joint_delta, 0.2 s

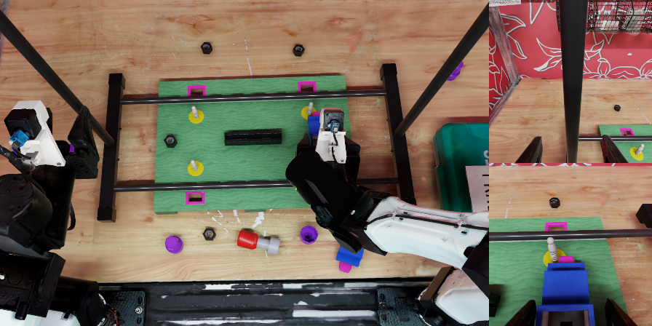R joints 51 88 29 16 44 33, 300 -123 63, 86 -4 -50, -3 -100 1, 62. L joints -10 28 23 -4 -11 -1, 274 286 243, 99 0 -15, 0 -100 1, 49. Camera -7 3 846, 32 3 -95, -1 -100 -3

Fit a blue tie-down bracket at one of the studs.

R499507499509480497469 L500500500500500500501
